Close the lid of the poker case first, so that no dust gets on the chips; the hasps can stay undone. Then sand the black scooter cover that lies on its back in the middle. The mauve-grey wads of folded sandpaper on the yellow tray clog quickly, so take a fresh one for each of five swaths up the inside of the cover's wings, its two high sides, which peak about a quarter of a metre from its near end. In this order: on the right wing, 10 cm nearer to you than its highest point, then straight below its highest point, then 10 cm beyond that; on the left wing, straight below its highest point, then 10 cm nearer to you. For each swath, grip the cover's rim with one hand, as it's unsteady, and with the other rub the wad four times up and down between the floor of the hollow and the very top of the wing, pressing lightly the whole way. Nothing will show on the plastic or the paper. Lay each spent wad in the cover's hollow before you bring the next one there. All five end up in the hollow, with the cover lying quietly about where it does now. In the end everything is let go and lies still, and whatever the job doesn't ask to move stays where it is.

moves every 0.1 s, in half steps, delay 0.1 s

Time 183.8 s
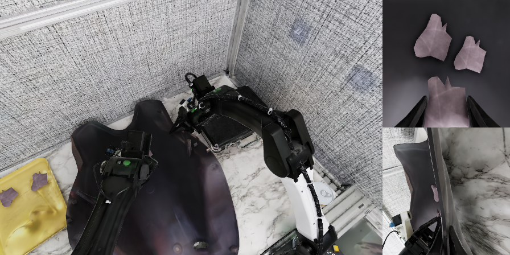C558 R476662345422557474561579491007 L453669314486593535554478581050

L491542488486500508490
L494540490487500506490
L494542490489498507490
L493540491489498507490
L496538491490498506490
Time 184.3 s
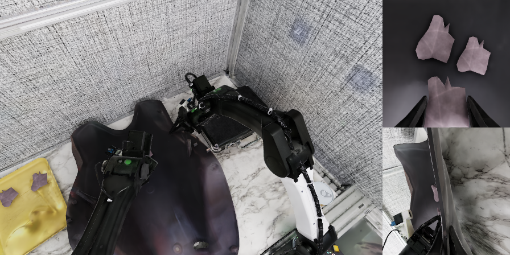C558 R476662345422557474561579491007 L453671313483593533555481581050

L497526494492500502490
L499508497
hold
L503494502
hold
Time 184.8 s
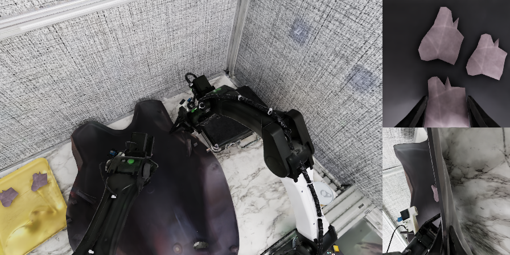C558 R476662345422557474561579491007 L452675312482594529555486582050

hold
hold
L500500500500500500514
L500498500500500500513
L501470510509500501511
L502442520517500499500
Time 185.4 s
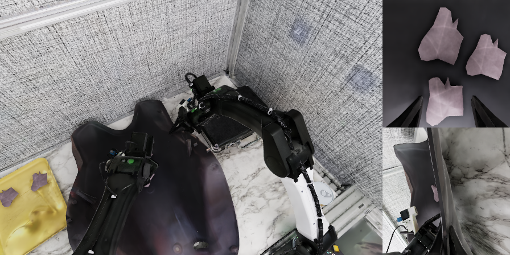C558 R476662345422557474561579491007 L452675312482594529555486582062

L502432524520500498500
L485410521521502501500
L470388519522506502500
L458374512520508502500
R500500500500500500520 L438374507519510504500
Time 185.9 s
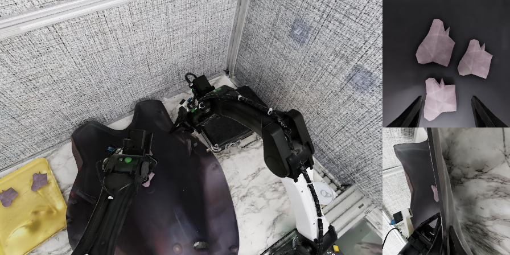C558 R476662345422557474561579491007 L451669314482593533557482580062

R500500500500500500520 L429384502517514507500
R505510503505500496513 L428400497514518508500
R510528506507502488500 L454426496511516504500
R512530507508502486519 L454428499511516504500
R512530507510502487519 L452424499513518505500
